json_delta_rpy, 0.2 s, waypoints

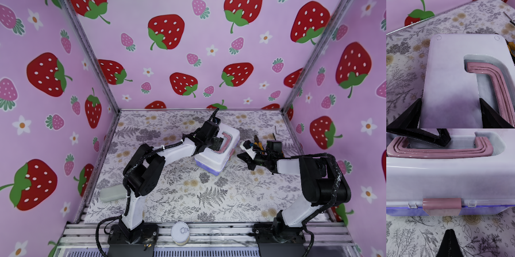R 345 -190 69, 48 71 -51, 83 -56 1, 0. L 418 -54 129, 62 -40 -67, -54 -84 1, 75. Camera -124 53 877, 63 0 -78, -1 -100 0

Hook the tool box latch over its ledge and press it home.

{"right": {"position": {"x": -11.1, "y": -0.8, "z": 0.9}, "rotation": {"roll": 0.5, "pitch": 0.6, "yaw": 1.4}}, "left": {"position": {"x": -0.2, "y": -3.4, "z": -13.9}, "rotation": {"roll": 3.5, "pitch": -1.5, "yaw": -2.6}, "grip": 0.75}}
